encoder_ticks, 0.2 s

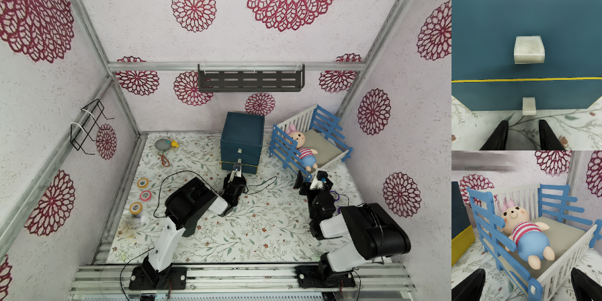R joints 6 90 9 78 15 2, 357 -311 143, 99 -15 -4, -15 -99 -1, 94. L joints -45 127 58 44 -32 -12, 431 1 33, 92 -17 -35, -20 -98 -4, 34. Camera -116 62 882, 64 -1 -77, -1 -100 0
2113,3074,2155,2934,2220,2071,94,1540,3490,2707,2547,1683,1915,34

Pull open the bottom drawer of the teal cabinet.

2113,3074,2155,2934,2220,2071,94,1547,3507,2742,2546,1686,1912,35
